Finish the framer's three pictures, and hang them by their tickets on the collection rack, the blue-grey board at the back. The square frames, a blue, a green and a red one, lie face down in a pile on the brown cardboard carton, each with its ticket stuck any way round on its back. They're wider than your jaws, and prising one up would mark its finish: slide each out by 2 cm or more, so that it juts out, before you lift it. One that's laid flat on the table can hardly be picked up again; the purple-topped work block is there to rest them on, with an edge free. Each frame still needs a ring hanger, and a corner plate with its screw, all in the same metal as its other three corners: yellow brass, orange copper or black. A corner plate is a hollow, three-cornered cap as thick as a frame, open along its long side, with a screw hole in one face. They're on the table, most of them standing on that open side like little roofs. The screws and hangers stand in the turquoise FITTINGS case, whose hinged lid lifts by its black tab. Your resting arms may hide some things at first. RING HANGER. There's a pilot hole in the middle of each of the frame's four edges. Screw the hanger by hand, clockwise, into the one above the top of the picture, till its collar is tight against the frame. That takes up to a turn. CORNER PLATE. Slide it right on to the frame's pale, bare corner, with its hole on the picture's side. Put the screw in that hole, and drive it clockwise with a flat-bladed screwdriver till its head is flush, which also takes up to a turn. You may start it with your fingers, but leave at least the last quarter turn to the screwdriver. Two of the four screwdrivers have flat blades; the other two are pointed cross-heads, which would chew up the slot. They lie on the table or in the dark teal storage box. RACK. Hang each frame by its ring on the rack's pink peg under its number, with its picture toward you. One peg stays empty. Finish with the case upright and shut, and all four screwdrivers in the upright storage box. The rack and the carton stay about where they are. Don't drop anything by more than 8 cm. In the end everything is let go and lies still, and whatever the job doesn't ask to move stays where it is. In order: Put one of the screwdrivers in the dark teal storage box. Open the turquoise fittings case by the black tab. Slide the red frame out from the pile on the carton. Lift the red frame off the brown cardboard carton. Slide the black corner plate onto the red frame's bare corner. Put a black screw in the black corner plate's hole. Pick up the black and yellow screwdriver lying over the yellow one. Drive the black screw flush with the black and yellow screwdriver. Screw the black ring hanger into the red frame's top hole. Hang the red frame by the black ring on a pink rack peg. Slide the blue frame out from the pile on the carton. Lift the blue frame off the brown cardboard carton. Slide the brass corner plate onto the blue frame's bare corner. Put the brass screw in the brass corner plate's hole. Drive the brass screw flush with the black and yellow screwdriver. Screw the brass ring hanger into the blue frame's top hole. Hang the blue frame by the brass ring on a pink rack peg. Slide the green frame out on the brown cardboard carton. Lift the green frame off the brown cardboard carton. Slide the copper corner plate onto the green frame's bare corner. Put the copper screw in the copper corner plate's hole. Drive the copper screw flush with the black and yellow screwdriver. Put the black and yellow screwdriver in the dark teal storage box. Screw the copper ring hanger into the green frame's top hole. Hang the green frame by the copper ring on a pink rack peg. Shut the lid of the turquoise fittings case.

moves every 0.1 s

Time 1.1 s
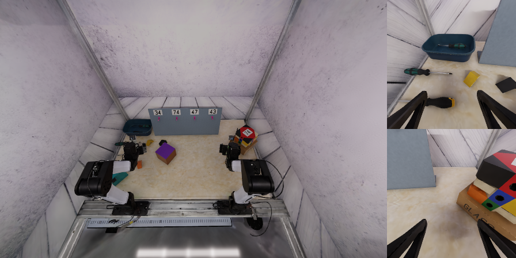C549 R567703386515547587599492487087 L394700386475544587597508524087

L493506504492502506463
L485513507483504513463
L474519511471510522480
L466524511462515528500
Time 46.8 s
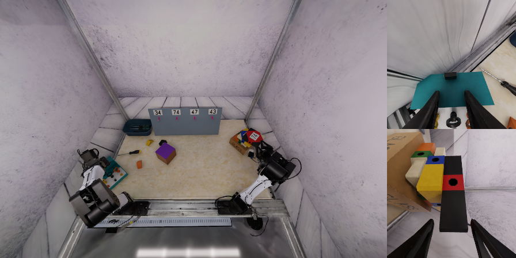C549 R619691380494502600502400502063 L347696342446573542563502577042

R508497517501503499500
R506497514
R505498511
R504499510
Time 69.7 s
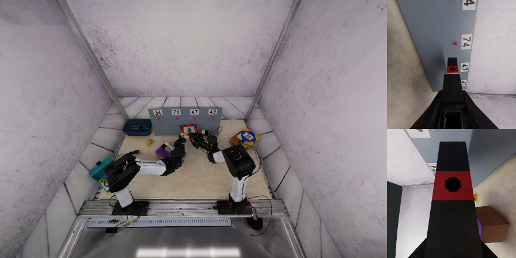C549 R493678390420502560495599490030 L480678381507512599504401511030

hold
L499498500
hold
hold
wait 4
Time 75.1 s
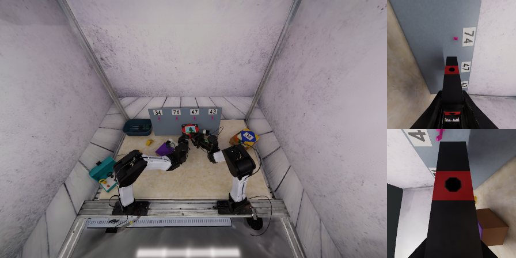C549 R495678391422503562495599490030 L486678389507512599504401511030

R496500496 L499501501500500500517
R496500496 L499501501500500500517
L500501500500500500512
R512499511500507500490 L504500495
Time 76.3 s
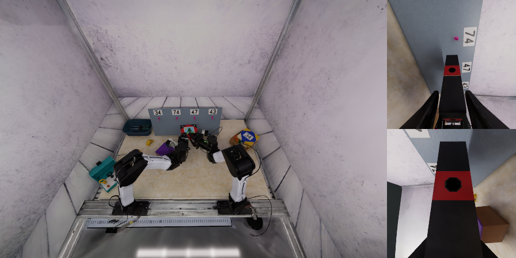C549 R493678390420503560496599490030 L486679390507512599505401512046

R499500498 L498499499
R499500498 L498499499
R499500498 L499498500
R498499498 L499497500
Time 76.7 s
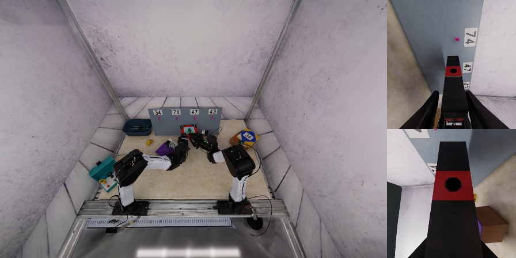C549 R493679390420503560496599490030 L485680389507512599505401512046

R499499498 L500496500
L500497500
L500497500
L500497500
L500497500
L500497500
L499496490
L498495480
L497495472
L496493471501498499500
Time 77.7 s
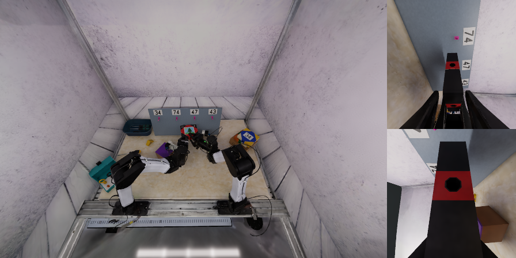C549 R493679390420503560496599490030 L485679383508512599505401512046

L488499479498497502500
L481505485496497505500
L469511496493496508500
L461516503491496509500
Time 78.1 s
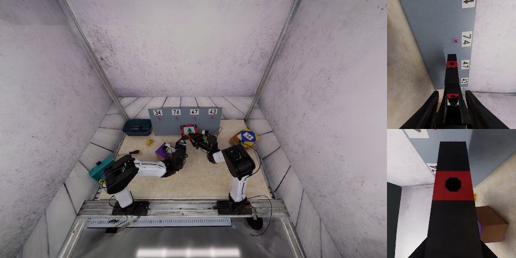C549 R493679390420503560496599490030 L481678378506514599507401514046

L447523508486495512500
L438530509482495513500
L427532504478494513500
L419534500475494511500
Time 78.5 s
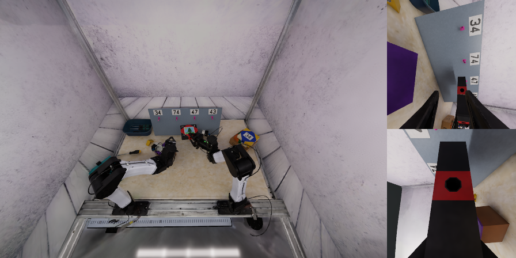C549 R493678390420503560496599490030 L459682381495527596514405528046

L414536491472493508478
L414538484469492506478
L417539474467491502488
L419540466465489499500
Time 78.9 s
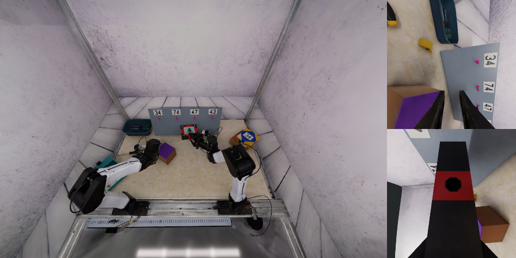C549 R493678390420503560496599490030 L429686379481547586511414550025

L421540455463487495500
L424538447462485491500
L430532439462482487500
L436525435464480484500
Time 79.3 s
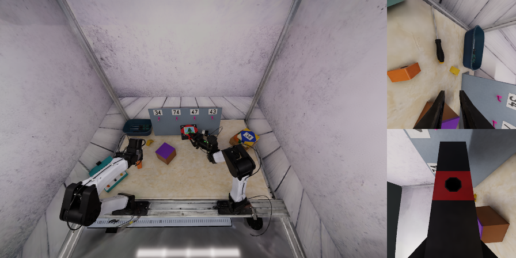C549 R493678390420503560496599490030 L401693367469572562491432573025

L444519430466478480500
L449517425466476478500
L459516422468475475500
L468514423470475473500
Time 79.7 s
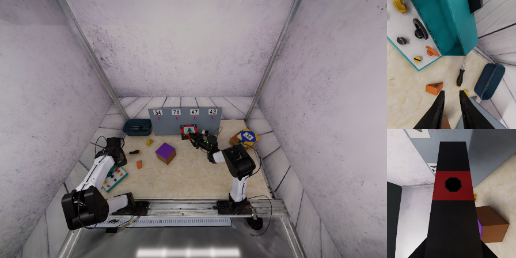C549 R493678390420503560496599490030 L380694348469590532455456578025

L477518427474476471500
L483520431477477470500
L488525448485481476500
L491529464491485482500
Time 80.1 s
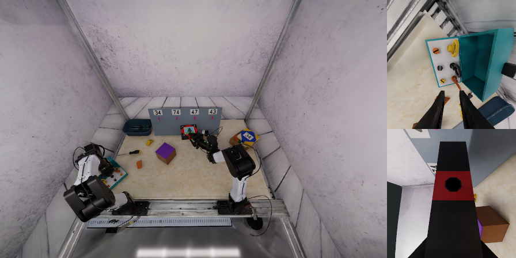C549 R493678390420503560496599490030 L368699330484598510426481565025

L503533477493493487500
L512537481492498488500
L514527487494500490500
L510515491496500493500
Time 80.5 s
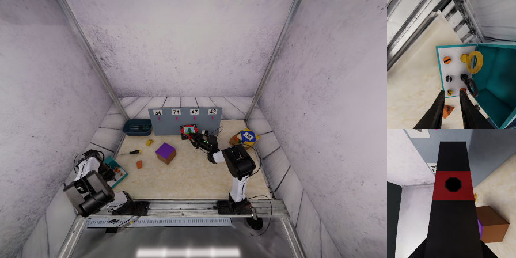C549 R493678390420503560496599490030 L369707326491599505423489563025

L506507494497500495500
L506506493497500495500
L507506492496500494500
L508506492496500494500
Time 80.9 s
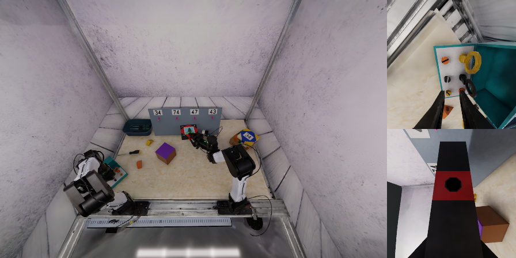C549 R493678390420503560496599490030 L369708326491599506423489563025

L508505492496500494500
L508504493497500496500
L506502494497500497500
L504501496
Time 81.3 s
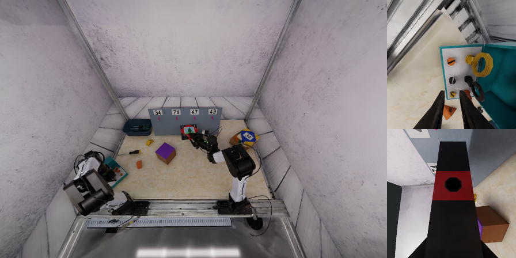C549 R493678390420503560496599490030 L371709324495600503423494563025

L502500499
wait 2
L498499501
L498499501
L498499501
L499499502
L499499501
L498499501
L498499501
L498504504503498500500
L497509507505496500500
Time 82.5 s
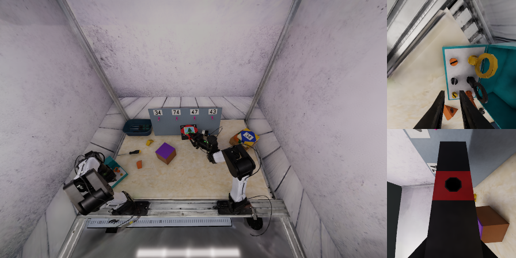C549 R493678390420503560496599490030 L371709324496600503423495563025

L497510507505496500500
L498513505504497500500
L498513504503498500500
L498514504502498500500
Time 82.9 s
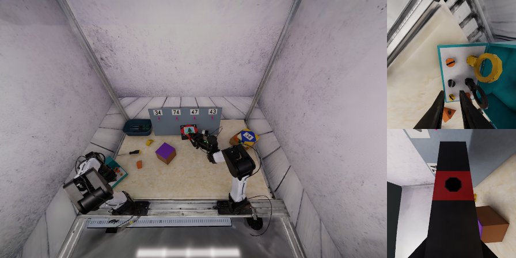C549 R493678390420503560496599490030 L370712326495600505422493562025

L498511503
L500510501
L501510500
L502512498
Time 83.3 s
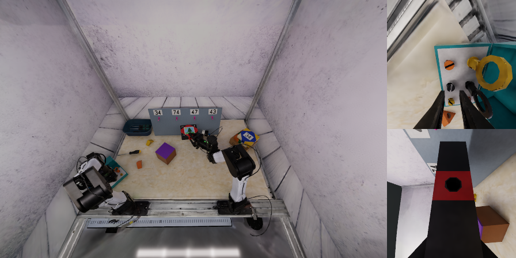C549 R493678390420503560496599490030 L370715326495600506422493562025

L502511499500498499500
L501508500
L501506500
L501504500
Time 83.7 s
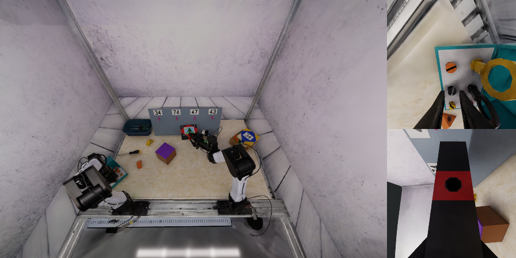C549 R493678390420503560496599490030 L370716326496600505421494562025

L501503500
L501503500
L501503499
L501503499
L501502499
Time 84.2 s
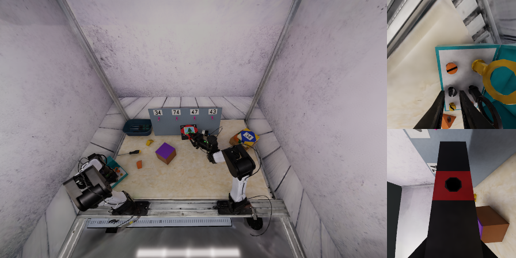C549 R493678390420503560496599490030 L371717326496600505421494561025

hold
hold
hold
hold
hold
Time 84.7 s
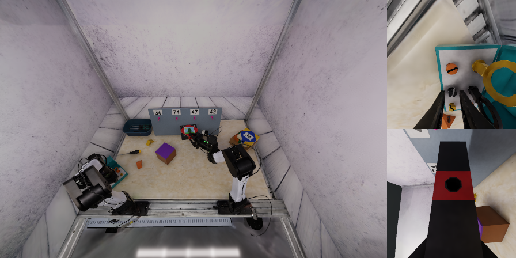C549 R493678390420503560496599490030 L371717326496600506421493560025

L500500500500500500476
L500500500500500500476
L500500500500500500487
L500500500500500500487
L500500500500500500487
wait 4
L501492499
L502484498499500499490
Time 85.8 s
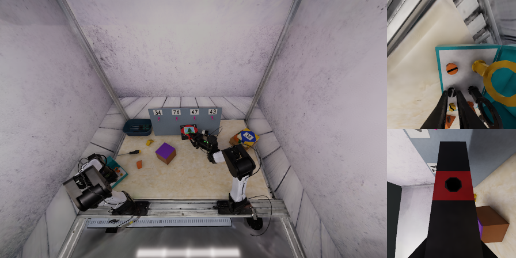C549 R493678390420503560496599490030 L371717326496600506421494560014

L504476497
L505470495498500498490
L506463495498500498490
L506458495498500497490
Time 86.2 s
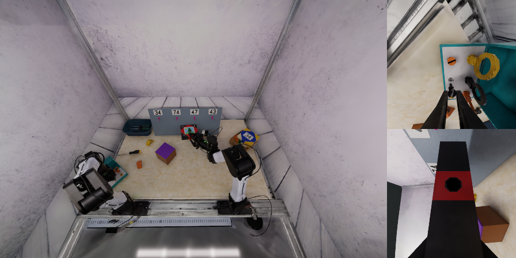C549 R493678390420503560496599490030 L371709325497600505420494560014

L502460498499500499490
L500465501501501501490
L502478499
L503487498
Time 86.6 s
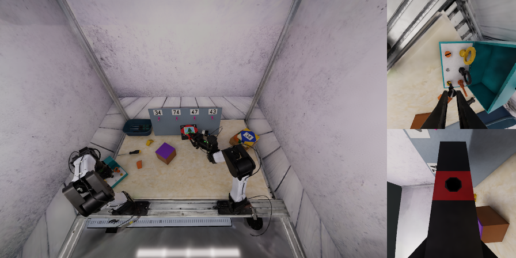C549 R493678390420503560496599490030 L370700326496600506420493560014

L503492498
L501493499
L500492500
L500493501
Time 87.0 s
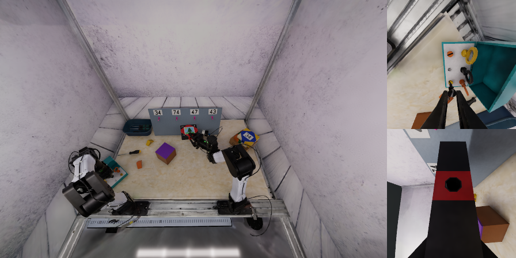C549 R493678390420503560496599490030 L371699326496600506420494560014

L500495501
L500498500
hold
hold
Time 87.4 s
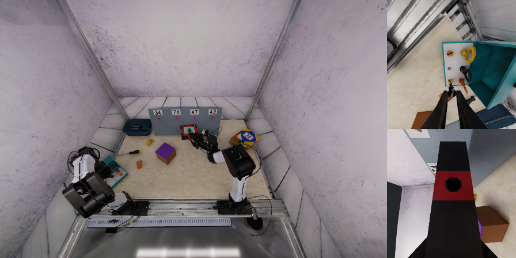C549 R493678390420503560496599490030 L371698326496600506420493560014

hold
R485503490502496499490 L510495506499506500490
R471505480503492498490 L521491511498511499490
R457509469505488497490 L540484516497521499490
R450512463505485497490 L553481515495527499490
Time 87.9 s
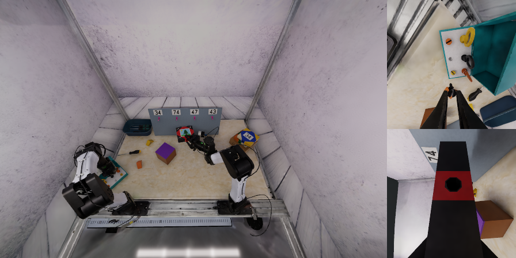C549 R484678383415503553498600492030 L379695331497600506432494573014

R453514462506486497490 L561480512493531500490
R458517464506487497490 L561480508492531501490
R462518464505488497490 L560480506493530502490
R465517464505488497490 L558480506495529502490
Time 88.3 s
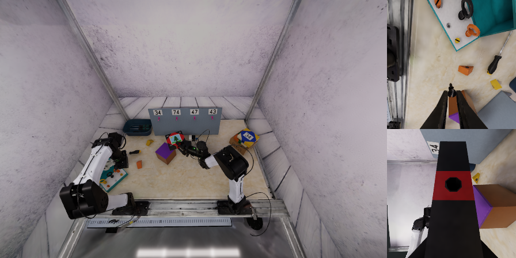C549 R470681371408503539502600497030 L400687337499600505467495594014

R467516464505488498490 L559479505498528502490
R469516464505488498490 L561480506499528502490
R471517463505489498490 L565480503502529501490
R472517462504489498490 L568480502503529501490
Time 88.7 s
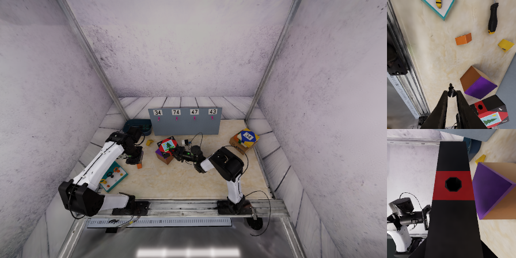C549 R460684359404503527504600501030 L423678339501600509505491599014

R475516464504490498490 L564483497504526500490
R478516467503491499490 L559486495504523500490
R484515474503493499490 L544492494503517500490
R488515480502494499490 L534496494502513501490
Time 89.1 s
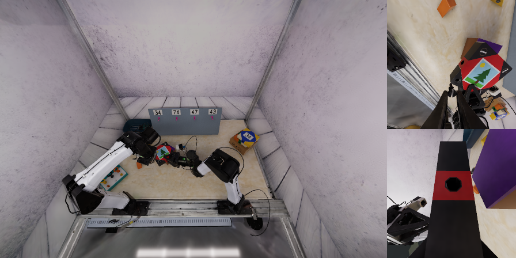C549 R454686349402504517504600504030 L443672337508599514534484593014

R493512489501497499490 L517500498501506501490
R496510494 L507503501
R497509497 L501504503
R498509498 L500504504500498502490
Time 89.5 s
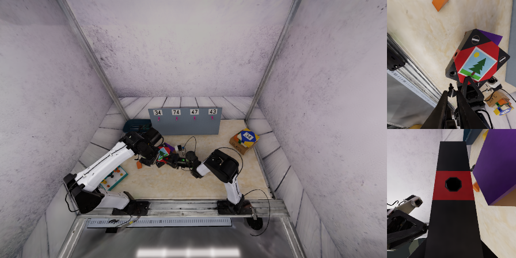C549 R453686347401504516504600505030 L446671336509599514538484591014

R498509498 L500504504500498502490
R498509498 L500504504500498502490
R498508498 L500504503
R499505499 L501502503
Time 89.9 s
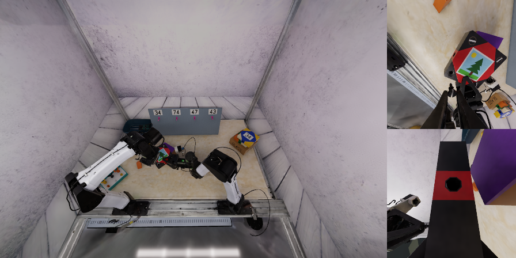C549 R452689346401504515505600505030 L445672336507599514536485592014

L501501502
hold
hold
hold
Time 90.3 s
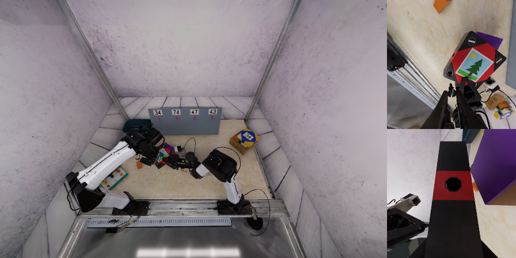C549 R452688346401504515505600506030 L446672337506599514536485592014

hold
hold
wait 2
L501505501499501499490
L501510501499501498490
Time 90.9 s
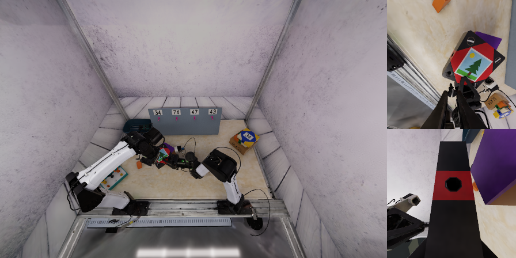C549 R452688346401504515505600506030 L446673337507599515536484592014

L501513501499501497490
L501513499498502498490
L501509500498502497490
L500508500499502497490
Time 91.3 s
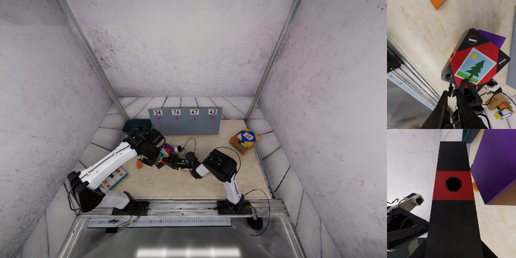C549 R452689346401504515505600506030 L447676338508599514536484592014

L499510499498502497490
L498511497498502498490
L499507498498502498490
L499504498499502498490
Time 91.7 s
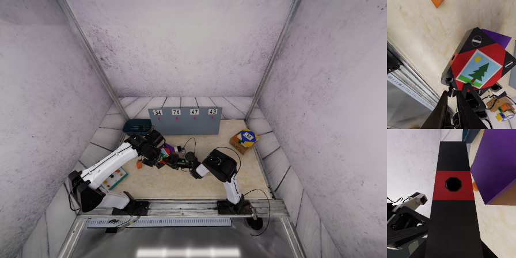C549 R452689346401504515505600506030 L446679338508599513537485592014

L499502498
L499502497
L499502496
L499501496
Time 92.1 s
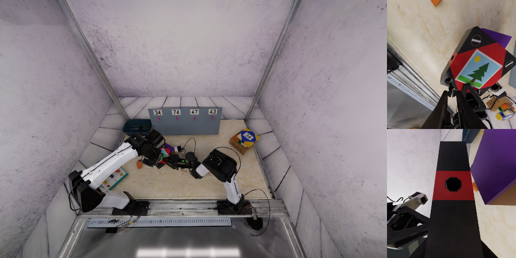C549 R452689346401504515505600506030 L446679338509599512537485592014

L498500497
L499499498
L499499498
hold
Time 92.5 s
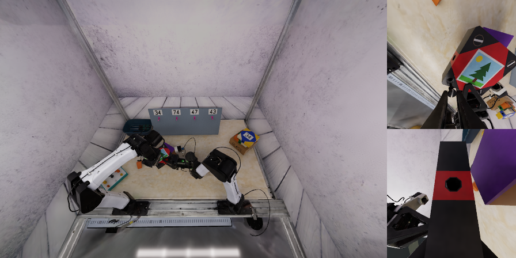C549 R452689346401504515505600506030 L446679337510599512538485591014

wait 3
L500502500
L500505501498500501490
L500507502
L501508502497499502490
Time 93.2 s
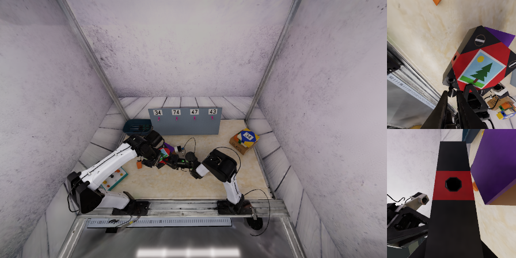C549 R452689346401504515505600506030 L446680337510599511538486591014

L501511502497499502490
L501512503496499503490
L501512503496499503490
L501512503496499503490
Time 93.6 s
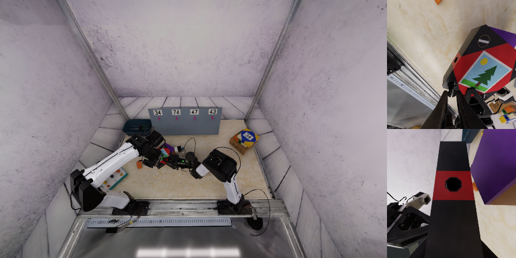C549 R452689346401504515505600505030 L446682337508599509538489592014

L501509503497499502490
L501507502
L500506502
L500505502
L500505501
